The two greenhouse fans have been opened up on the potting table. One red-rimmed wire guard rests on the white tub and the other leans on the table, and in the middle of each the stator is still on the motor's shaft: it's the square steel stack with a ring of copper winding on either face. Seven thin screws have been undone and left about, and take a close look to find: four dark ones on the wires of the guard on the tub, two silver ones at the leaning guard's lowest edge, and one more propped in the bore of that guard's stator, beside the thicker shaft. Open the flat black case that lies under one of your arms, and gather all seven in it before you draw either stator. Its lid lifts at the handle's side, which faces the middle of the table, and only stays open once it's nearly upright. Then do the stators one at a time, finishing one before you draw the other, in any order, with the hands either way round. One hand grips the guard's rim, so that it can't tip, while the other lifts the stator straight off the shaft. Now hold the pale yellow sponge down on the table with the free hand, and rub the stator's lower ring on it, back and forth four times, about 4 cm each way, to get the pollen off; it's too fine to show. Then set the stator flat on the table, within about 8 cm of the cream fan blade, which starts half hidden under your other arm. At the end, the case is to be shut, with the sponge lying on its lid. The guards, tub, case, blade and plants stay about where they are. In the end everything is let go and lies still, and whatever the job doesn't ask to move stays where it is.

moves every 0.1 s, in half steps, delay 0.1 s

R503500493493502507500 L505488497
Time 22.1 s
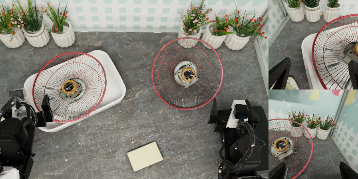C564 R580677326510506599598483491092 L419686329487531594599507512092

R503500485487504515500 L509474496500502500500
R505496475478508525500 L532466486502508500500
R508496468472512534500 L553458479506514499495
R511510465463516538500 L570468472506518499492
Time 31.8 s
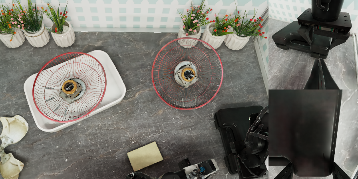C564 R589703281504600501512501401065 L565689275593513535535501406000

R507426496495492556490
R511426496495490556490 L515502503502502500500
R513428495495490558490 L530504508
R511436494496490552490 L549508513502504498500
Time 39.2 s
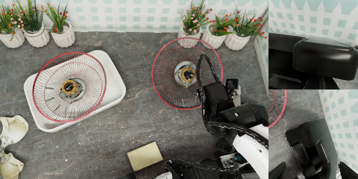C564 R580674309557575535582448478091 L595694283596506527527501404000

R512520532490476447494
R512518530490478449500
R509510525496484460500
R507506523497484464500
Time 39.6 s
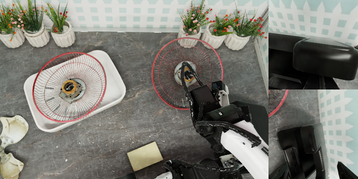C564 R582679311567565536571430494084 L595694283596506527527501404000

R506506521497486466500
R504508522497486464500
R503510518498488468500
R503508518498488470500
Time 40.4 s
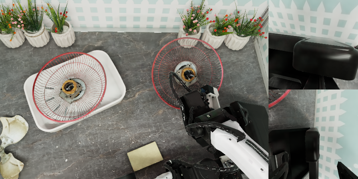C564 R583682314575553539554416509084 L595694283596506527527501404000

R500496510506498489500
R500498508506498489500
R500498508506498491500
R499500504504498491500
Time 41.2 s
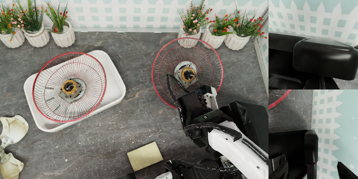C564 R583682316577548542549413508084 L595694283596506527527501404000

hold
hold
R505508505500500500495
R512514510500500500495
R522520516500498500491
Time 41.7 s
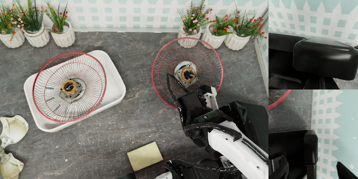C564 R583682316577547542549413508081 L595694283596506527527501404000

R529524521498500498493
R533522524500500500489
R532522528500498502492
R527520523500498502490
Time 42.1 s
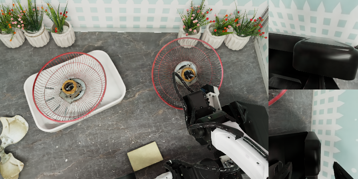C564 R587685318578546541547412508069 L595694283596506527527501404000

R523518524501496504494
R510514520501496506500
R503510514501496506500
R498508511501498506460
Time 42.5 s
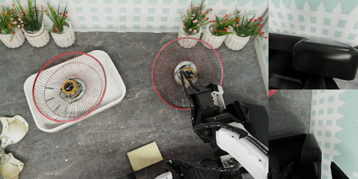C564 R591687320579545542546412508062 L595694283596506527527501404000

R497508507501498506460
R499508504499498506476
R500504502501498504491
R500504502500498502491
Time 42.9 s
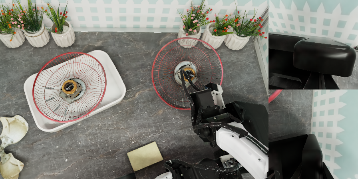C564 R591688321578546542548412508028 L595694283596505527527501404000

R500502502500500502491
R506492501498500513490
R513484502498498523490
R521470504495496536490 L485498497
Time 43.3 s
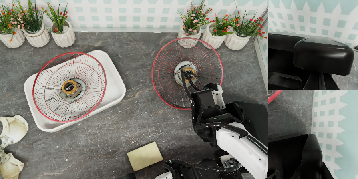C564 R591688321577548542549413509028 L595694283596505527527501404000

R523460504495496546490 L470494492
R524458506492494555490 L446490486
R522458506493492556490 L436460484
R520462506493490558490 L430430485504500489500
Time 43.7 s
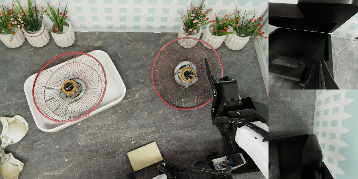C564 R598683322566563540565425510028 L588701280596512527527501404000

R517466505493490558490 L431418489505498485500
R520470506494490560490 L427426494506496489500
R522472508494490560490 L424440499503494495500
R522478510492490561490 L424450505502492502514
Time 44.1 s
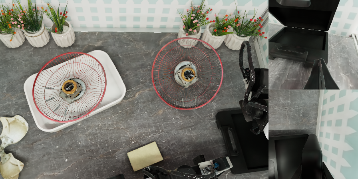C564 R606677323547580538583445512028 L576696277596511527527501404000

R523482512492488561490 L422450509503490505506
R523486512492488561490 L423452515504486509500
R525488511494490562490 L422460519503484514500
R518492509495490556490 L421470522500482520500
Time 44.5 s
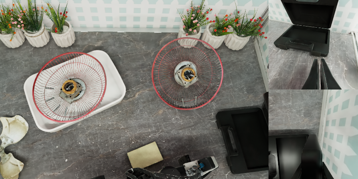C564 R615674324524591534594470513028 L564690277594514531531502405003

R510494508496490550490 L419484524499480527500
R491496506499490535490 L416492527498480529500
R476498505499490525490 L414500527496480531500
R470498502501490516539 L412506528494480534505
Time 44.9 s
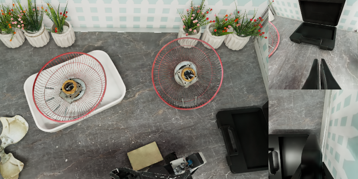C564 R622673325507594532598488514028 L552683280590521539538504408003

R472498502501492514539 L411510526494482534500
R476480494506496509524 L407512526492482534505
R480462483509498506500 L401516528491482536500
R484452479513500502500 L407520526489482535500
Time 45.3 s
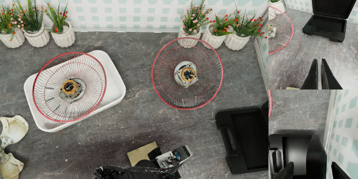C564 R619673325502594533598492516065 L539680284583532545546507411006

R464448485516498499494 L407520525489484535500
R447456490518496497494 L403524523487484535500
R441470499516494497500 L406528521487484535500
R428486516512492498493 L404526521484484534500
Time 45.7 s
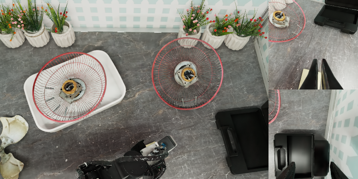C564 R615668322503592538598490517060 L527678288575543551552509415006

R422498530510492500493 L402526521482486534500
R427504533510494500500 L404526521482488532500
R427508533510494498492 L404520519481488530500
R429504534512496498492 L407516516481490528500
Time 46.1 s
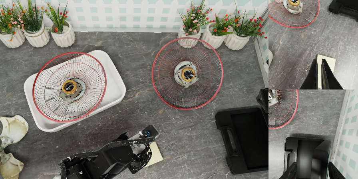C564 R603670326499592540596490524052 L513679294564554554559511420006

R433498534512496498500 L417510514483492526500
R431498534514496497493 L418502516482492524505
R432500536514498497493 L418498516480494522505
R433502534512498498500 L420498516480494520500
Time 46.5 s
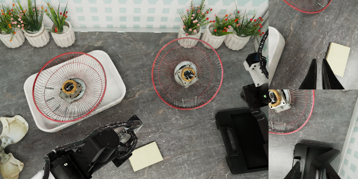C564 R591673330497591541595489530042 L500680298553565554564511424009

R432502536512498500493 L417498514479494518500
R432506538512498500493 L417502512477494519500
R436514535510498500500 L422502509477496519500
R430520538508496500492 L421500512477496517500
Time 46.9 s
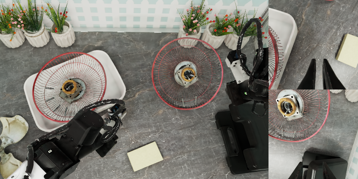C564 R579674334495589545593487535034 L487680304544573552568510428010

R429524541506496501492 L421500512476496515500
R432522540506496501500 L425506511476498515500
R433524542509496502494 L425512511472498514500
R434524548511498502494 L425518513470498514500
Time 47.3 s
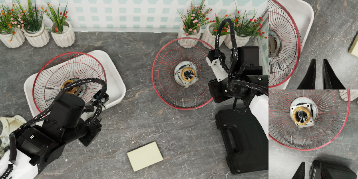C564 R568679339492589545591488540025 L474678310537579549573509432010

R438522547511498502500 L429518510470498512500
R449534551511500502500 L433516509471498510505
R460540555511502502500 L434514507471500508505
R474538554511504502500 L433514511471498508500
